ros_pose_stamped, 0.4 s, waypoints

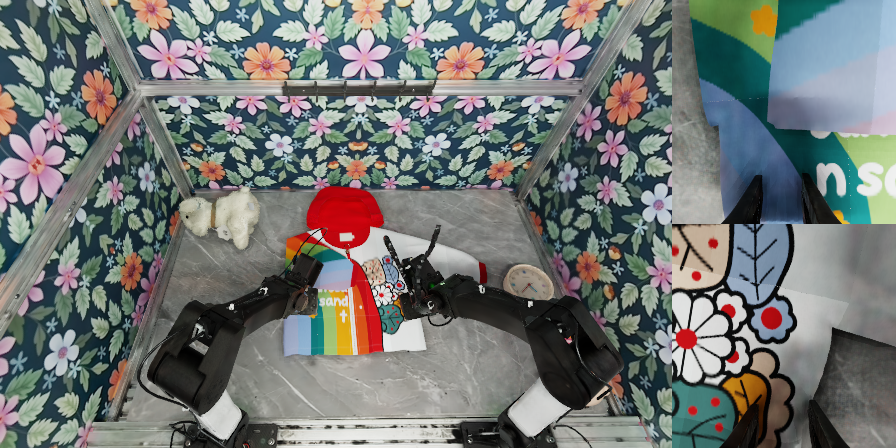R 306 -131 25, 34 8 -94, 26 -97 1, 37. L 317 168 24, 37 -1 -93, -3 -100 -1, 27. Camera -94 77 902, 61 -1 -79, -1 -100 0
right_pose: {position: {x: 0.3063, y: -0.1314, z: 0.0254}, orientation: {x: -0.976, y: -0.128, z: -0.177, w: 0.020}}
right_gripper: {position: 0.0369}
left_pose: {position: {x: 0.3171, y: 0.1680, z: 0.0240}, orientation: {x: 0.982, y: -0.018, z: 0.190, w: 0.001}}
left_gripper: {position: 0.0274}

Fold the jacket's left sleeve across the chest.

right_pose: {position: {x: 0.3072, y: -0.1295, z: 0.0297}, orientation: {x: -0.975, y: -0.126, z: -0.180, w: 0.024}}
right_gripper: {position: 0.0373}
left_pose: {position: {x: 0.3136, y: 0.1692, z: 0.0221}, orientation: {x: 0.983, y: -0.013, z: 0.181, w: 0.000}}
left_gripper: {position: 0.0000}
